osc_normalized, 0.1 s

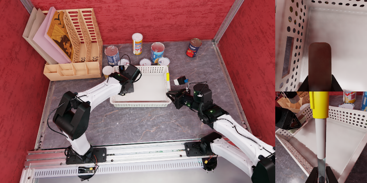R 260 -136 143, 61 64 -47, 58 -76 -27, 10. L 344 106 76, 43 10 -90, 9 -99 -7, 27. Camera -81 43 853, 46 -2 -89, -6 -100 -1

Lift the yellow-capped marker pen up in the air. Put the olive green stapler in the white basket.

[0.052, 0.071, -0.003, 0.018, -0.054, 0.043, 0.99, 0.006, 0.005, -0.058, 0.005, -0.014, -0.033, 0.90]
